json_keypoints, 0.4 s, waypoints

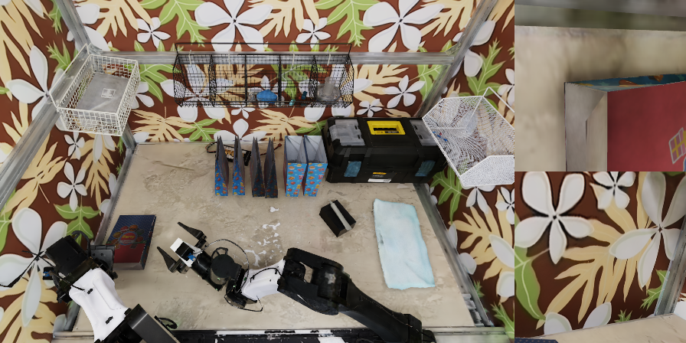R 247 296 143, 58 79 21, 76 -61 22, 80. L 188 487 89, 44 29 -85, 89 0 46, 77. Camera -107 68 878, 62 -1 -78, -1 -100 0
{"right": {"points": [177.6, 201.6, 118.6, 208.7, 326.9, 132.7, 284.6, 266.1, 154.2]}, "left": {"points": [135.3, 452.2, 191.1, 231.6, 486.8, 111.8, 145.3, 486.8, 66.8]}}

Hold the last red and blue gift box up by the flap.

{"right": {"points": [177.6, 201.4, 119.8, 208.8, 326.9, 133.1, 284.9, 266.0, 154.4]}, "left": {"points": [147.0, 453.8, 174.8, 243.8, 489.0, 96.2, 157.2, 488.3, 50.3]}}
